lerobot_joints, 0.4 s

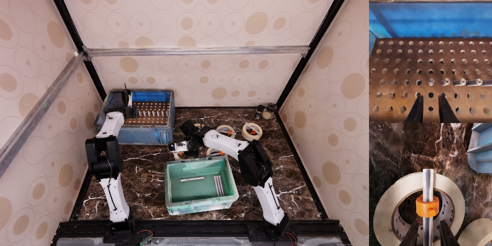R joints 43 128 103 -44 -3 -56, 376 53 50, 23 29 -93, 96 12 27, 25. L joints 7 119 101 -26 6 5, 571 359 158, 72 -1 -70, -1 -100 0, 22. Camera -126 66 886, 64 0 -77, -1 -100 0
{"right_j1.pos": 43.0, "right_j2.pos": 127.9, "right_j3.pos": 102.9, "right_j4.pos": -43.6, "right_j5.pos": -3.4, "right_j6.pos": -56.0, "right_grip.pos": 28, "left_j1.pos": 7.0, "left_j2.pos": 119.0, "left_j3.pos": 101.3, "left_j4.pos": -26.2, "left_j5.pos": 5.5, "left_j6.pos": 5.5, "left_grip.pos": 24}

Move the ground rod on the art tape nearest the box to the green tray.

{"right_j1.pos": 43.0, "right_j2.pos": 128.8, "right_j3.pos": 102.9, "right_j4.pos": -43.6, "right_j5.pos": -3.3, "right_j6.pos": -56.2, "right_grip.pos": 29, "left_j1.pos": 7.0, "left_j2.pos": 119.0, "left_j3.pos": 101.3, "left_j4.pos": -26.2, "left_j5.pos": 5.5, "left_j6.pos": 5.5, "left_grip.pos": 23}
